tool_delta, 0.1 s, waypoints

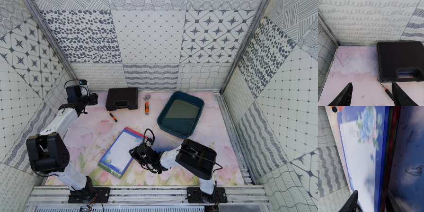R -158 862 320, -72 58 38, 52 81 -27, 44. L -425 679 617, -3 55 83, 100 0 4, 58. Camera 890, 0 78 62, 100 0 0

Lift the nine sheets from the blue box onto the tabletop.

R491503481503498500501 L501500500500500500501
